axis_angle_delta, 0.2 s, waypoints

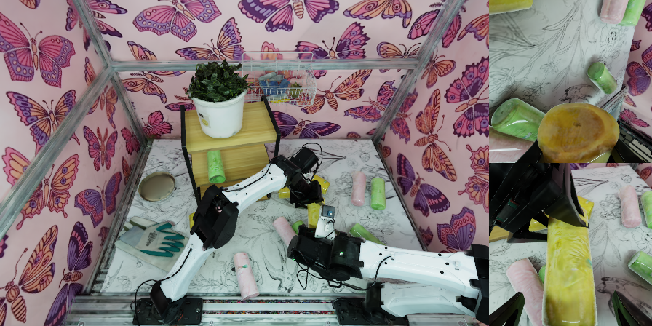R 201 -157 148, 80 -14 -58, -17 -99 1, 88. L 299 -172 131, -12 -62 -78, -11 -77 63, 43. Camera -129 66 867, 64 1 -77, 0 -100 -1

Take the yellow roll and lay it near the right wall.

right position: 0.4 0.1 -1.6; rotation: 0.54 0.63 0.56 0.7; gripper: 8.8
left position: 0.1 0.1 0.0; rotation: 0.25 -0.90 -0.35 0.4; gripper: 0.0
